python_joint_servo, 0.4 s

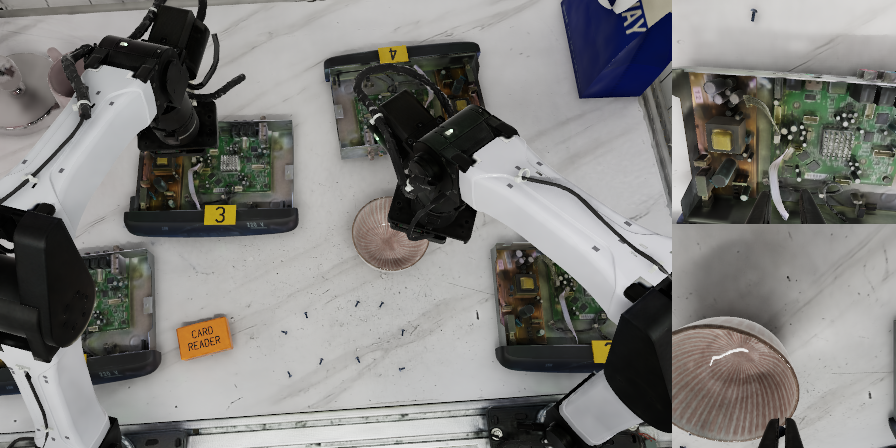R joints 33 101 78 -68 0 53, 268 -135 104, -1 -1 -100, -35 -93 1, 4. L joints -18 121 102 -64 -6 -18, 421 188 90, 14 6 -99, 2 -100 -6, 18. Camera 39 -1 833, 32 -2 -95, -7 -100 0
right.servo_j([0.569, 1.759, 1.361, -1.183, -0.001, 0.928])
right.gripper.move(0.004)
left.servo_j([-0.315, 2.113, 1.782, -1.120, -0.105, -0.320])
left.gripper.move(0.018)

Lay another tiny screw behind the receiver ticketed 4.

right.servo_j([0.453, 2.108, 1.837, -1.310, 0.005, 0.562])
right.gripper.move(0.000)
left.servo_j([-0.521, 1.822, 1.386, -1.048, -0.094, -0.630])
